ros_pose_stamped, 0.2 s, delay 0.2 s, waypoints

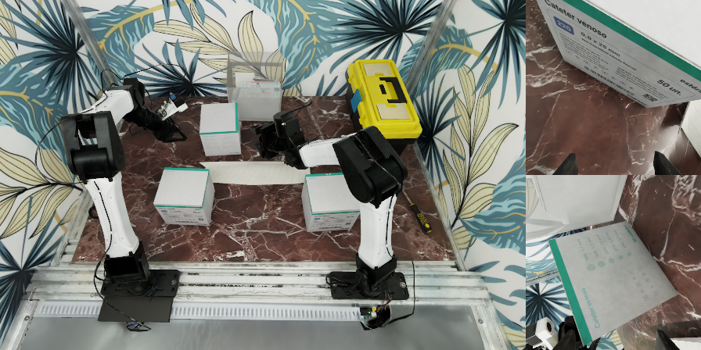R 446 7 108, 63 63 -45, -43 -20 -88, 56. L 468 262 92, 22 -59 -78, -83 -54 17, 55. Camera -200 -34 832, 56 2 -83, 1 -100 -1
right_pose: {position: {x: 0.4458, y: 0.0073, z: 0.1076}, orientation: {x: -0.756, y: 0.389, z: -0.160, w: 0.501}}
right_gripper: {position: 0.0562}
left_pose: {position: {x: 0.4677, y: 0.2620, z: 0.0922}, orientation: {x: 0.842, y: -0.427, z: 0.244, w: 0.224}}
left_gripper: {position: 0.0547}

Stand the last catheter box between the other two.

right_pose: {position: {x: 0.4499, y: 0.0056, z: 0.1025}, orientation: {x: -0.757, y: 0.395, z: -0.157, w: 0.496}}
right_gripper: {position: 0.0549}
left_pose: {position: {x: 0.4673, y: 0.2602, z: 0.0882}, orientation: {x: 0.842, y: -0.430, z: 0.240, w: 0.221}}
left_gripper: {position: 0.0554}
